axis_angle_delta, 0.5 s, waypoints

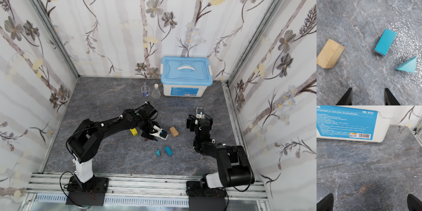R 377 -283 92, 90 -7 -43, -3 -99 11, 94. L 252 -44 83, -13 -55 -82, -89 44 -16, 41. Camera -112 -39 974, 54 0 -84, 3 -100 2

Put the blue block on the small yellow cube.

left position: -3.5 -4.1 -0.4; rotation: 0.34 0.23 -0.91 19.2; gripper: 4.1
